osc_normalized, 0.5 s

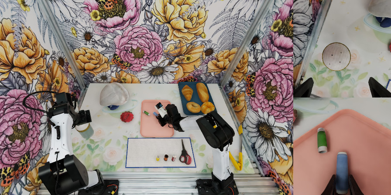R 427 -26 19, 60 51 -62, 65 -76 1, 22. L 285 420 194, 38 13 -92, 34 -94 0, 92. Camera -131 53 886, 65 0 -76, 0 -100 -1

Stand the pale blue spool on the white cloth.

[0.002, 0.002, 0.007, 0.005, -0.003, -0.002, 0.71, 0.000, 0.000, 0.000, 0.000, 0.000, 0.000, -1.00]
